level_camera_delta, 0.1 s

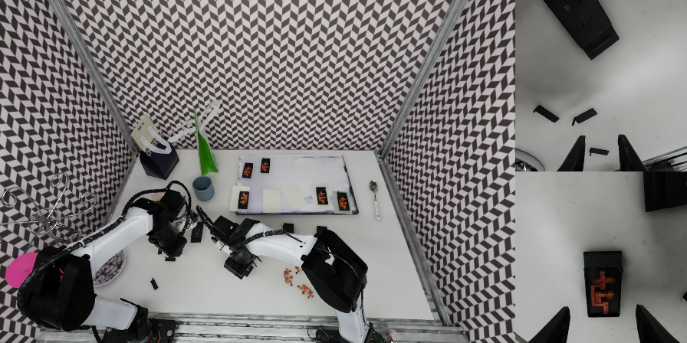R -64 841 308, -9 99 7, 56 -1 83, 59. L -284 812 342, -1 100 -1, 82 0 -58, 32. Camera 881, -1 77 64, 100 2 0

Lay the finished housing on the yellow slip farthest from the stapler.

R501503499499500500501 L500500500500500500500
